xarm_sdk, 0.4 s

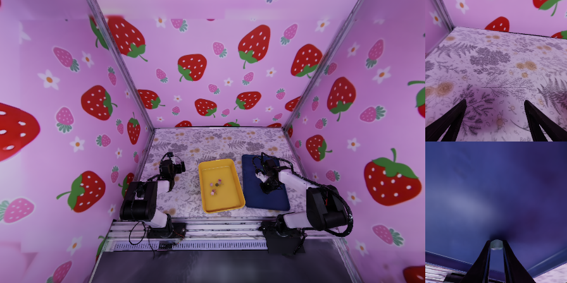R 205 -270 22, 0 1 -100, 43 -90 -1, 20. L 383 305 64, 86 1 -51, 5 -100 7, 93. Camera -105 60 889, 63 0 -78, -1 -100 0
right.set_servo_cartesian([205.2, -270.2, 21.5, -179.5, 0.0, 25.4])
right.set_gripper_position(185)
left.set_servo_cartesian([382.9, 304.7, 64.2, 171.8, -59.1, 10.1])
left.set_gripper_position(850)

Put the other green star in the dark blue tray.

right.set_servo_cartesian([209.9, -269.9, 18.5, -179.8, -0.6, 25.2])
right.set_gripper_position(174)
left.set_servo_cartesian([382.9, 304.7, 64.4, 171.8, -59.1, 10.0])
